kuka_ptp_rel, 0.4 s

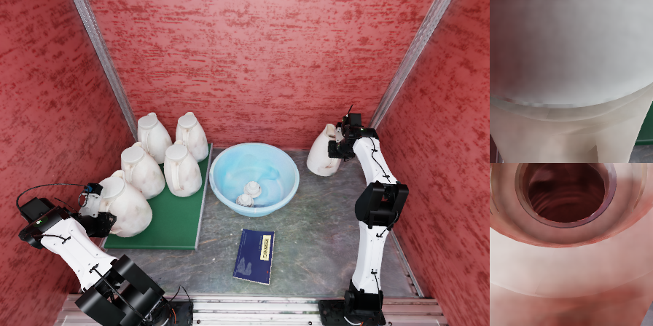R joints -5 132 133 -61 0 0, 555 -351 175, 50 -4 -87, -9 -100 0, 24. L joints 56 73 65 -62 35 52, 229 470 204, 63 -8 -77, -7 -100 4, 24. Camera -125 66 867, 67 -3 -74, -2 -100 3

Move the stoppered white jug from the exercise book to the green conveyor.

R: PTP_REL {A1 0.73, A2 -7.51, A3 -2.98, A4 3.87, A5 1.53, A6 2.32}
R: GRIP(0.0)
L: PTP_REL {A1 -0.35, A2 -0.01, A3 -2.26, A4 2.53, A5 -0.11, A6 -0.39}
L: GRIP(0.0)
